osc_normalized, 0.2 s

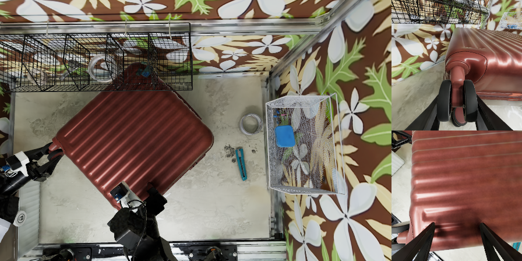R 304 -64 259, 45 34 -82, 60 -80 0, 77. L 435 254 192, 65 -71 -27, -72 -69 6, 46. Camera 449 -241 933, 7 0 -100, -2 -100 0

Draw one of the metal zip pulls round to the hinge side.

[0.012, -0.038, 0.000, 0.001, 0.006, -0.014, -0.67, 0.033, -0.052, -0.002, -0.047, -0.047, -0.019, 0.94]
